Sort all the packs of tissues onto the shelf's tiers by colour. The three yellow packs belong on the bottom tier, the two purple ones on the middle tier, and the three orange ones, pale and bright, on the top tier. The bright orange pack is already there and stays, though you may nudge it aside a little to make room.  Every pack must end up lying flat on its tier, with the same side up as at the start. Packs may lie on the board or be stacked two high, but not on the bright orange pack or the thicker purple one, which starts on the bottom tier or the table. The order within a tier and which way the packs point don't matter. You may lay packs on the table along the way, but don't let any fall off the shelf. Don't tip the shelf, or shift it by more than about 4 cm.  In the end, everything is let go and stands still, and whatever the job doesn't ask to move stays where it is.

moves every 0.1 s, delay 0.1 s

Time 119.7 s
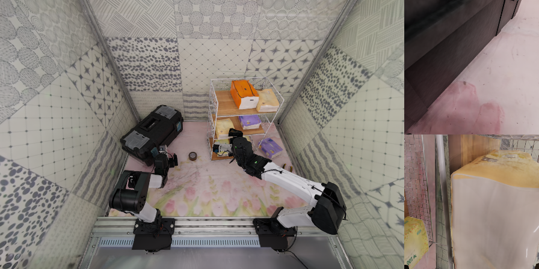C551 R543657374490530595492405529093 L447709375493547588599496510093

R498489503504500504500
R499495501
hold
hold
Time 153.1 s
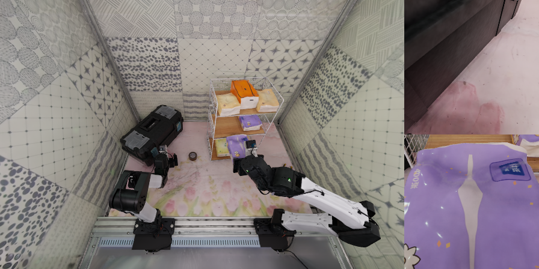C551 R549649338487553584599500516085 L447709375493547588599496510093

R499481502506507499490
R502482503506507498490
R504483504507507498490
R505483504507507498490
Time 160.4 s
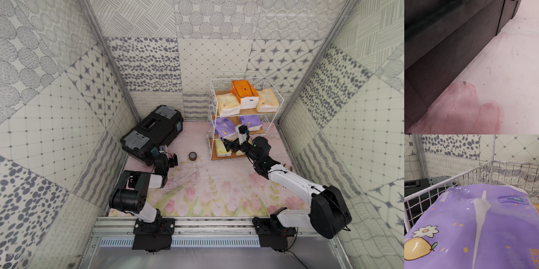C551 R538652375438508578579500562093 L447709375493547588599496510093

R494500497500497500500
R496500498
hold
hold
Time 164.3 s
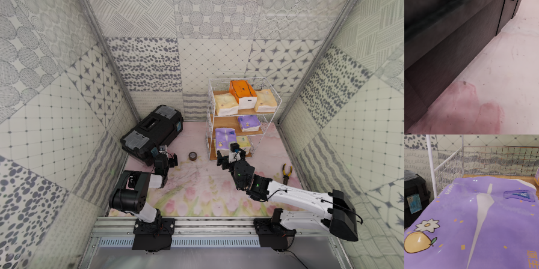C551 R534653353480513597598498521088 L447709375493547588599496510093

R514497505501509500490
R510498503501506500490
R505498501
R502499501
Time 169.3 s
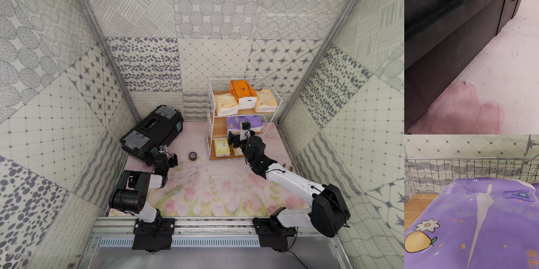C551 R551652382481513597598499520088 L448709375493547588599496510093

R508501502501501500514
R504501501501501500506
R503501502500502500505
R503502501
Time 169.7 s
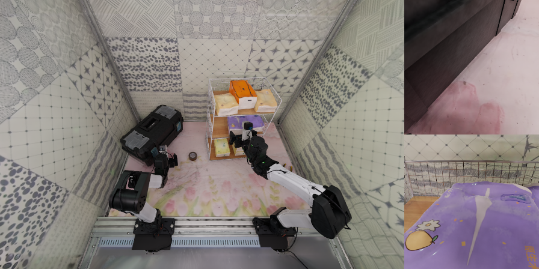C551 R552652382480511597598500521093 L448709375493547588599496510093

R503502501
R503502501
R507503500499509499500
R512503498499515499500
R512502498499515499500
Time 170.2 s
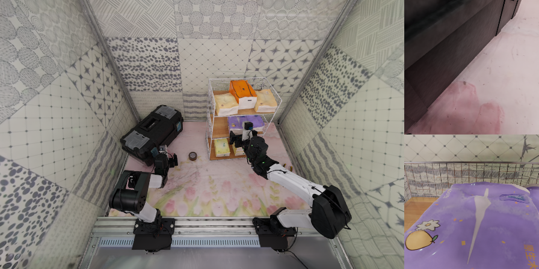C551 R553652382482511598598500518093 L448709375493547588599496510093

R511503497499516500500
R510503497499517500500
R506503496499517500500
R503503495499516501500
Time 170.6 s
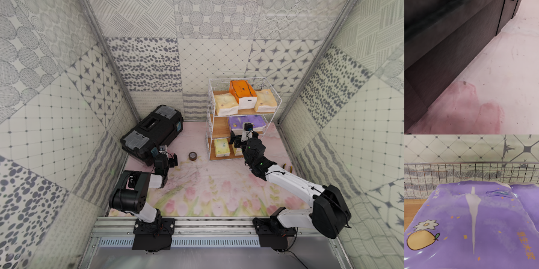C551 R555651381494510599600498506093 L448709375493547588599496510093

R499503497499514501500
R498502498499513501500
R497500500499511501500
R498500501499507501500
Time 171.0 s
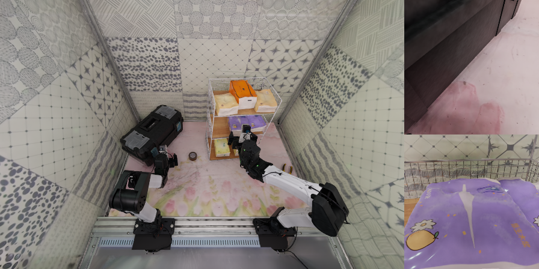C551 R555652379506510599600498494093 L448709375493547588599496510093

R497501502499504501500
R496503502
R495503502
R495504502
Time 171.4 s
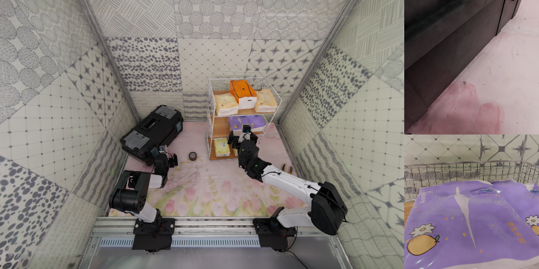C551 R555651378510509599599499490093 L448709375493547588599496510093

R495504502
R496504501
R496503500
R498503500
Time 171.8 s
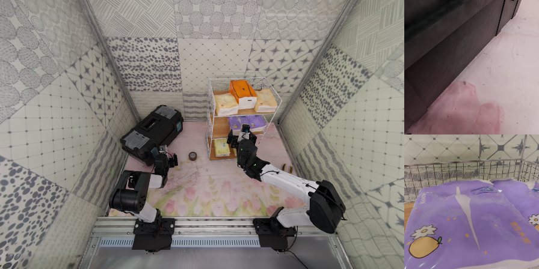C551 R555651379511510599599499489093 L448709375493547588599496510093

R498502500
R499502500
hold
hold
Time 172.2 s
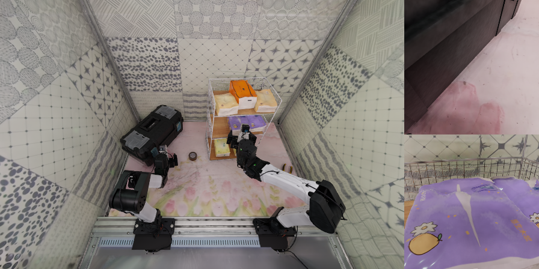C551 R554652379511510599599499489093 L448709375493547588599496510093

hold
R503500497500508500500
R508501493499516499500
R505500491500519500500
R505500490500519500500
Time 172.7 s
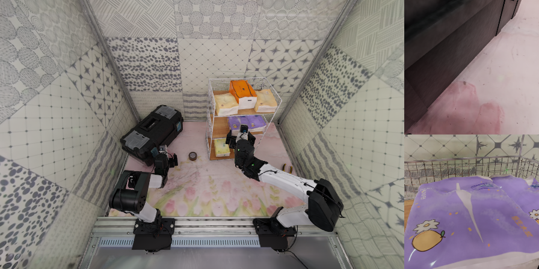C551 R553652378517511598599498483093 L448709375493547588599496510093

R503500492500515500500
R503499495500510500500
R502499496500506500500
R500499497500504500500
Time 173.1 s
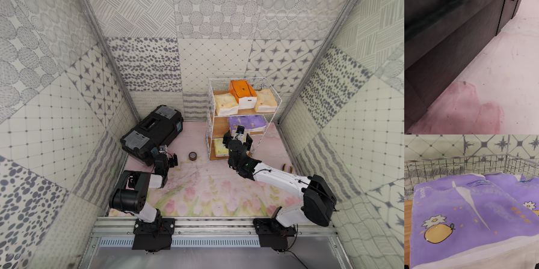C551 R552652376527511596596498473093 L448709375493547588599496510093

R498500495500501500500
R497500494500498499500
R500500495
R502501496
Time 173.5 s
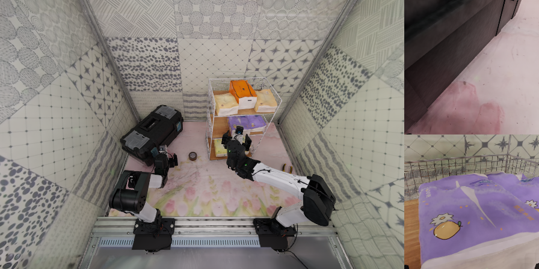C551 R550652375527511596596499473093 L448709375493547588599496510093

R503501497
R503501497
R503501497
R503501497
R503500497
R503499497
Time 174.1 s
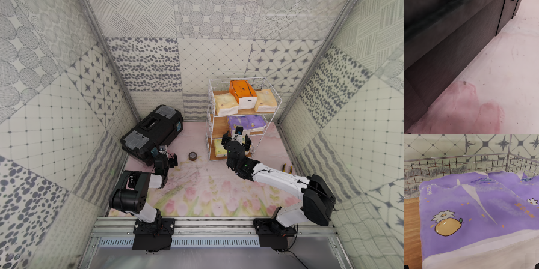C551 R550652375527511596596498473093 L448709375493547588599496510093

R502497498
R501497499
hold
hold
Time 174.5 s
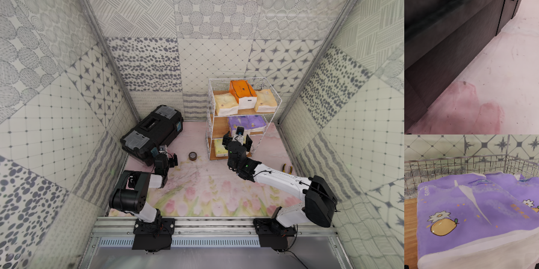C551 R551652375526510596596498474093 L448709375493547588599496510093

hold
R497500489501493500500
R494499478502486500500
R499498476502479500500
R505494481503475501500
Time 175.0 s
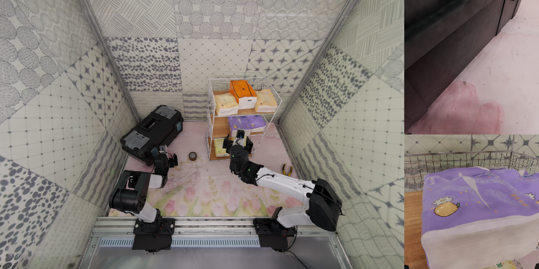C551 R551653370519511598598497482093 L448709375493547588599496510093

R516495494504474501500
R524499503503473500500
R527500511503478499500
R524500513503480500500
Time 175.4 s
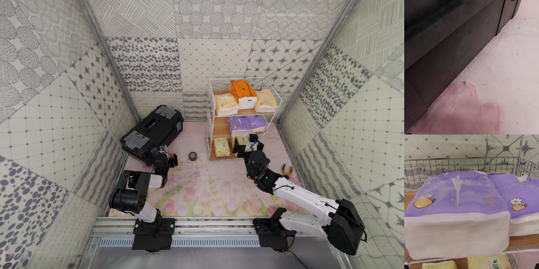C551 R561652367499507600600500501093 L448709375493547588599496510093

R511501510502483500500
R503502514501490500500
R499499518501495500500
R497499522
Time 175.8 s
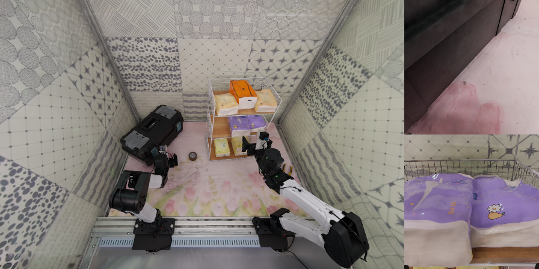C551 R568652371489506599599500511093 L448709375493547588599496510093

R499497526501501500500
R497490526503501501500
R496485525504501502500
R498486524504501502500
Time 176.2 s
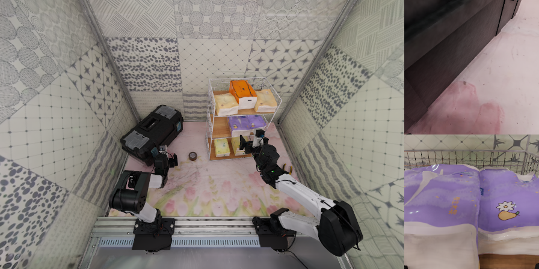C551 R567656377488509599599499513093 L448709375493547588599496510093

R499487522503501502500
R500488519503501501500
R500489515503501501500
R500490514503501501500
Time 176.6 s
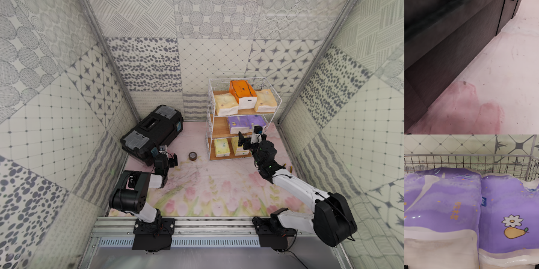C551 R566655381488508599599499512093 L448709375493547588599496510093

R500491515
R500491516
R500491517
R501491514
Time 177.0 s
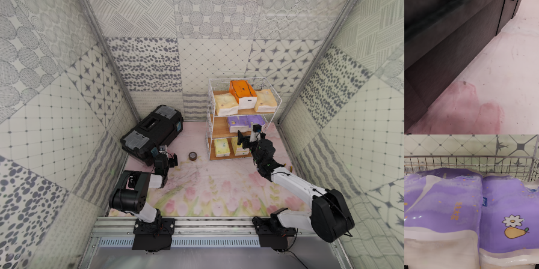C551 R565655384488508599599499512093 L448709375493547588599496510093

R501491512
R502491509
R502491509
R502492509
R502491509
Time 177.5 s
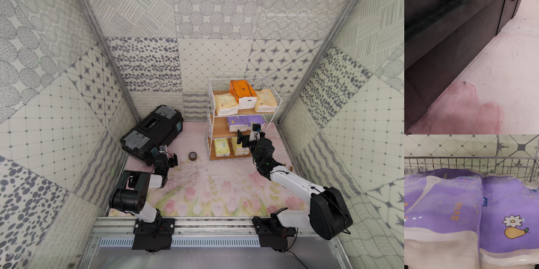C551 R565655385488508599599499512093 L448709375493547588599496510093

R501493507
R501495503
R500498501
hold
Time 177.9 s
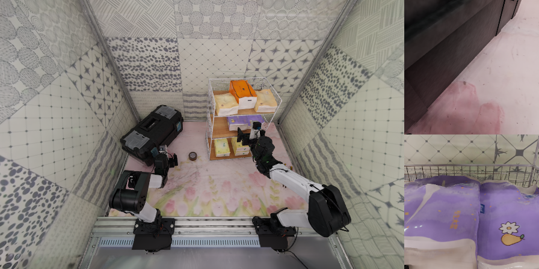C551 R565653387488506599599499512093 L448709375493547588599496510093

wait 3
R503502488498501500500
R505504477497502499500
R507506463495502499500
R509510454494503498500
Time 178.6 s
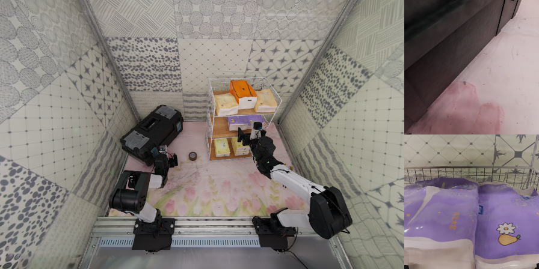C551 R566652385489505599599499511093 L448709375493547588599496510093

R507513452493503498500
R506517458492503498500
R506520464491504497500
R506522476492504498500
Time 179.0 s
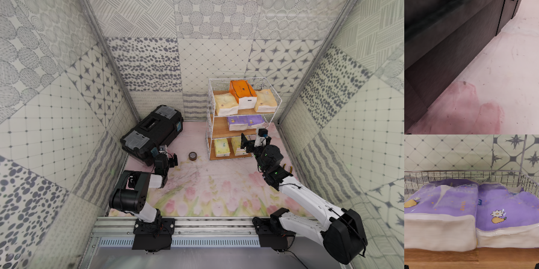C551 R567648371488504599599500512093 L448709375493547588599496510093

R505522480492503498500
R504521482493503499500
R502518481494502499500
R502514482495501500500
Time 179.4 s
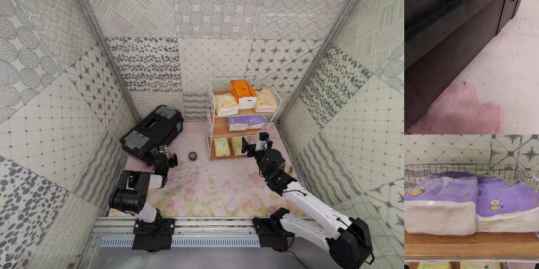C551 R567648366489507599599499511093 L448709375493547588599496510093

R504514484495502500500
R504516486495502499500
R503517486495501499500
R503517486495501499500
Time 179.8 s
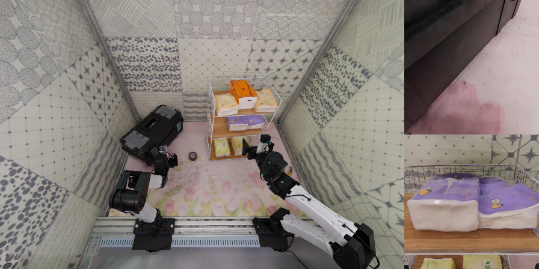C551 R567647362489507599599499511093 L448709375493547588599496510093

R503516487495501499500
R502516490495502499500
R503518493495502499500
R503518495496502499500
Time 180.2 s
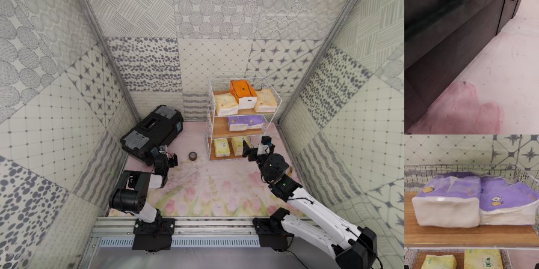C551 R566647360489507599599499512093 L448709375493547588599496510093

R503517496496502499500
R503516496496502500500
R503515496496501500500
R502513496497501500500
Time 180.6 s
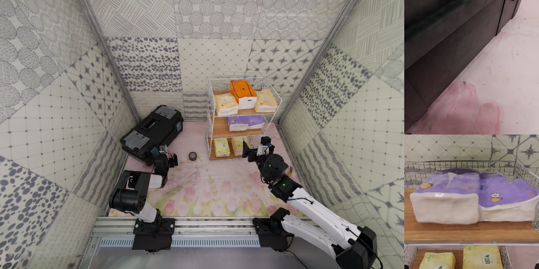C551 R567649359489509599599499511093 L448709375493547588599496510093

R502508497
R501503499
hold
hold
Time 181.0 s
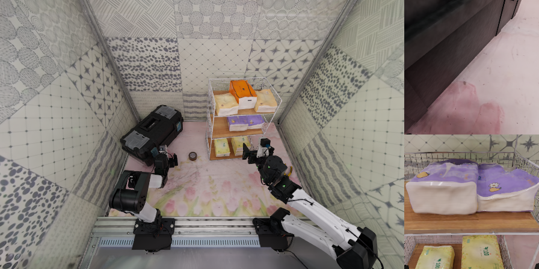C551 R567651359490511599599499510093 L448709375493547588599496510093

hold
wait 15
R497500501499494494460
R495500502498488487460
R498496505497484482460
